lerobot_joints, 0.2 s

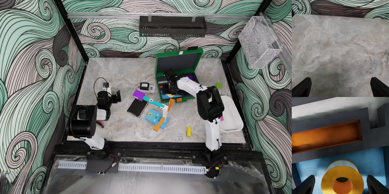R joints 28 124 93 -44 7 28, 423 -101 30, 28 0 -96, 0 -100 0, 83. L joints 1 93 23 44 2 -3, 392 303 71, 90 -3 -43, 0 -100 7, 92. Camera -159 45 956, 50 3 -86, 3 -100 -1
{"right_j1.pos": 28.0, "right_j2.pos": 124.2, "right_j3.pos": 92.7, "right_j4.pos": -44.3, "right_j5.pos": 7.3, "right_j6.pos": 27.7, "right_grip.pos": 90, "left_j1.pos": 1.1, "left_j2.pos": 92.6, "left_j3.pos": 23.1, "left_j4.pos": 44.0, "left_j5.pos": 2.1, "left_j6.pos": -3.4, "left_grip.pos": 100}

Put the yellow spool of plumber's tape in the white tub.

{"right_j1.pos": 27.7, "right_j2.pos": 124.4, "right_j3.pos": 92.7, "right_j4.pos": -44.2, "right_j5.pos": 7.2, "right_j6.pos": 27.2, "right_grip.pos": 90, "left_j1.pos": 1.1, "left_j2.pos": 92.6, "left_j3.pos": 23.1, "left_j4.pos": 44.0, "left_j5.pos": 2.1, "left_j6.pos": -3.4, "left_grip.pos": 100}
